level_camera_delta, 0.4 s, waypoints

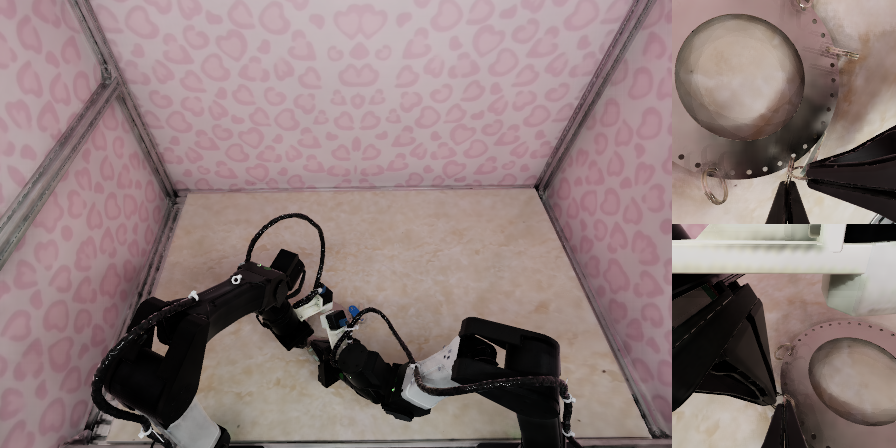R -56 827 346, -68 41 61, 73 33 59, 2. L -89 830 353, 30 95 -10, 59 -26 -76, 2. Camera 879, -1 77 64, 100 1 0

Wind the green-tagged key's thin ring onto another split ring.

R502503501500501498498 L502507498497499501498
